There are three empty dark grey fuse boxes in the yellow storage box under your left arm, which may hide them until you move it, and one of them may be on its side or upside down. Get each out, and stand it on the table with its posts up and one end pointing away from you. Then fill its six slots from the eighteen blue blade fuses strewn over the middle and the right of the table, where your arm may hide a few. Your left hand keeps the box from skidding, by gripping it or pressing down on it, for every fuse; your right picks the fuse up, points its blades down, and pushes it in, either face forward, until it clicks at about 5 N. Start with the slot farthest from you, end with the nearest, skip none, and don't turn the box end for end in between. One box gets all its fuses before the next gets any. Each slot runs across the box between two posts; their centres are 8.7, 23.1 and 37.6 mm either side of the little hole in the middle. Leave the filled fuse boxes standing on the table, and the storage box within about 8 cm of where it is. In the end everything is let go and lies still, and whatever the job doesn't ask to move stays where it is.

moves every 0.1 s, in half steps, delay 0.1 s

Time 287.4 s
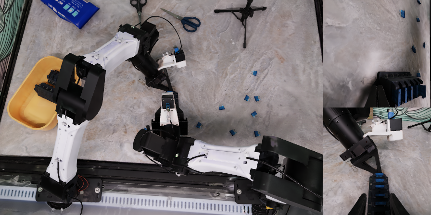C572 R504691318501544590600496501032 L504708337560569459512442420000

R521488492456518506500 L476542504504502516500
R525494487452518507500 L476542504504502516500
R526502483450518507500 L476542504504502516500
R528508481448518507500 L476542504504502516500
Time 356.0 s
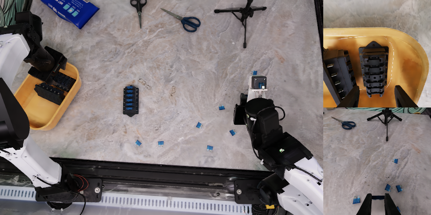C572 R561685322503556583600496499017 L410698346500600506547495588050

R490456517519496506490
R491460515519496504490
R491462513517496504490
R493466513515498505490
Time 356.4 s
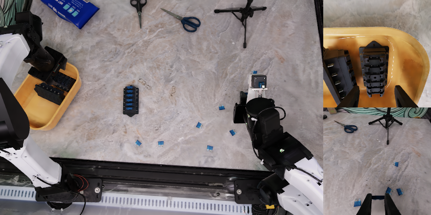C572 R560683323501553585600497500017 L410698346500600506547495588050

R495476509511498505490
R497486506506500503490
R498492502
hold
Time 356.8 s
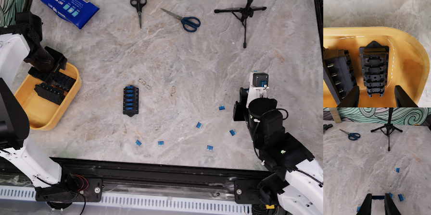C572 R560679325499548588600499501017 L410698346500600506547495588050

hold
hold
L498502500502500504500
L498504500505500508500
L496506502508498517500
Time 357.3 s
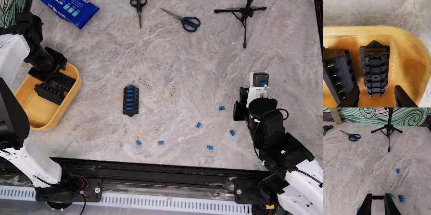C572 R559679325499548588600499501017 L410699345500600504547496588050

L493502511515498527500
L492498517519498526500
L492498521518498524500
L488502523514496517500
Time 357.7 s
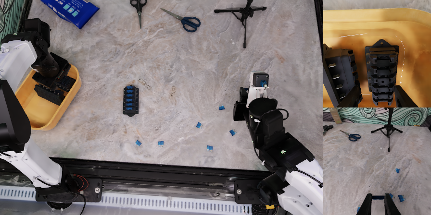C572 R559679325499548588600499501017 L410702342491599505548500588050

L488504523511496513500
L490506521509496509500
L494512517505496506500
L495516515
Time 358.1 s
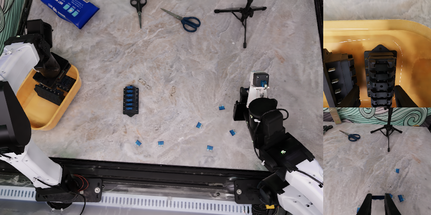C572 R560679325500547588600499501017 L409703344486599508547499588050

L497518512
L497518510500498504500
L497516508
L497512508
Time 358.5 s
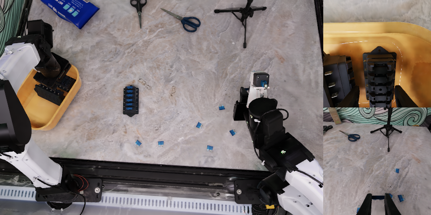C572 R560679325500548588600499501017 L408704344486599508547499588050

L499510510
L499510508
L499510510
L499508508
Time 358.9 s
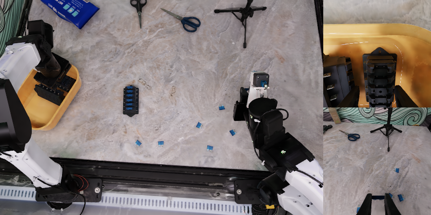C572 R560679325500548588600499501017 L408705344485599508546499589050

L501504506
L500500504
hold
hold
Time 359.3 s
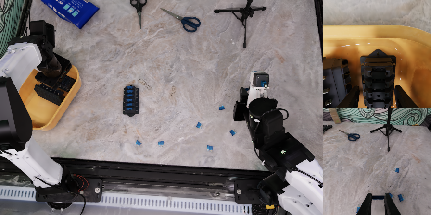C572 R560679325500548588600499501017 L408705345484598509546500589050

hold
hold
L500498500500500498474
L500498500500500498474
L500498500500500498486
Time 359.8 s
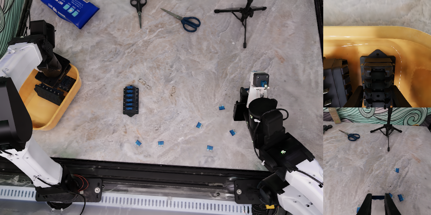C572 R560679325500548588600499501017 L408705345484598509546499589038

L500498500500500498489
L500498500498500498489
L500498500498500498489
L500490500
L500480502
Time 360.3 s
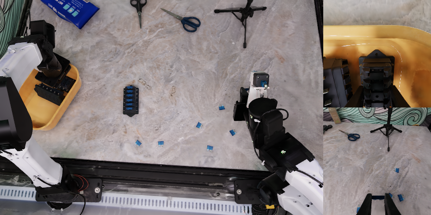C572 R560679325500548588600499501017 L408705345484598508546500589036

L502454502
L504432500
L512404497502510500490
L519382490502518500490
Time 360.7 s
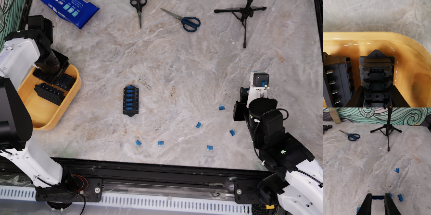C572 R560679325500548588600499501017 L408701346484599507546501589036

L546368479502530500490
L570366473502540498490
L585394463498542498490
L586422457496538498490
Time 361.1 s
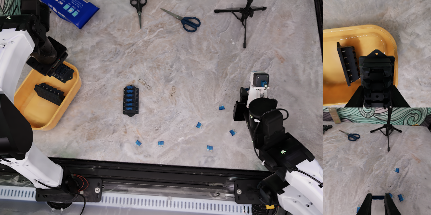C572 R560679325500548588600499501017 L415683346485598512557499582036

L582442456496532498490
L557458466496522498490
L558460474500518498490
L564460476504518498490
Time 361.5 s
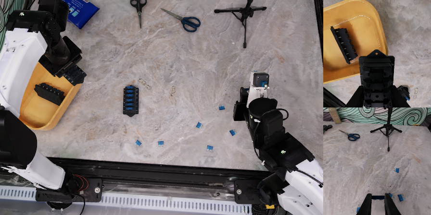C572 R560679325500548588600499501017 L427676342487599511569502572036

L580458472504522498490
L564460476506516497490
L562464478506512497490
L564468476506512497490
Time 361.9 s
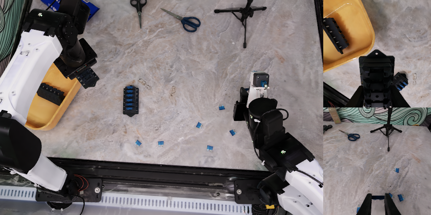C572 R560679325500548588600499501017 L439673339488599511578502563036

L578470472506514497490
L562472478506512497490
L560476480506510497490
L562478480506510497490
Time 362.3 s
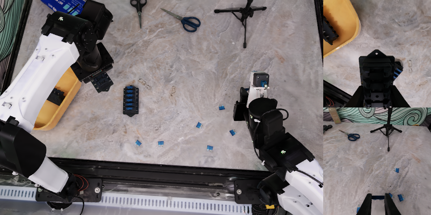C572 R560679325500548588600499501017 L450672335489599512583502555036

L576482476506512497490
L562486480506510497490
L558494480504510498490
L563502482502510500490
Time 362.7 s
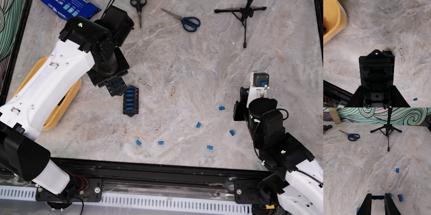C572 R560679325500548588600499501017 L461670331492599515588500548036

L576504480502512500490
L563504486502510500490
L561508486502510500490
L563510488502512500490
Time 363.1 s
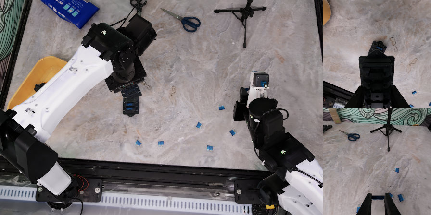C572 R560679325500548588600499501017 L472672328493599515591501541036

L577514486504514498490
L563510488504512498490
L563516490504512498490
L568518493506514497490
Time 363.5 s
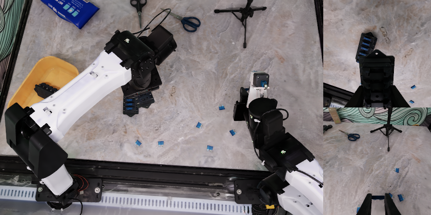C572 R560679325500548588600499501017 L482675324493599514594502533036

L580526492506516495490
L565520492506514497490
L562526494506516495490
L562532496506516495490
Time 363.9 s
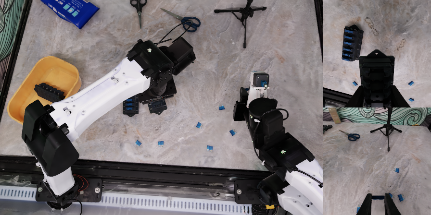C572 R560679325500548588600499501017 L492680321494599514597502525036

L572544495506522495490
L558536494504518498490
L552546497504522496490
L544552500506524495490
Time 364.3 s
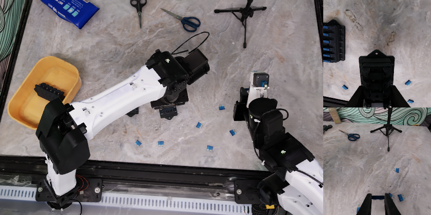C572 R560679325500548588600499501017 L501686319496599515599502516036

L544562498504526496490
L534552497502522498490
L528548499502518498490
L520542502504516496490
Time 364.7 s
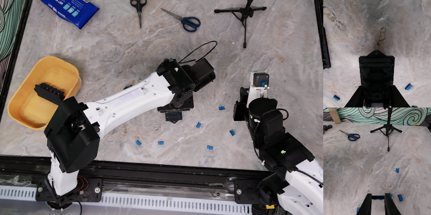C572 R560679325500548588600499501017 L505694319498599516600501507036

L516542500502514496490
L514534497502512498490
L514530499502508498490
L512526497502506498490
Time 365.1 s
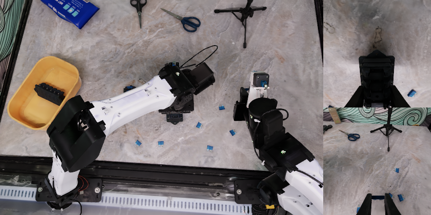C572 R560679325500548588600499501017 L506699319499599517600501503036

L508528497
L504524498
L504524498
L506522497
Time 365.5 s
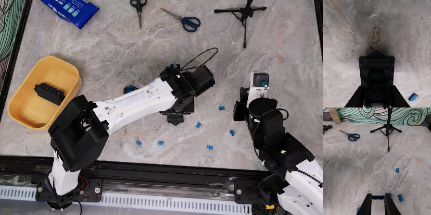C572 R560679325500548588600499501017 L507702319499599517600500502036

L504520498
L504520498
L504520498
L504518498
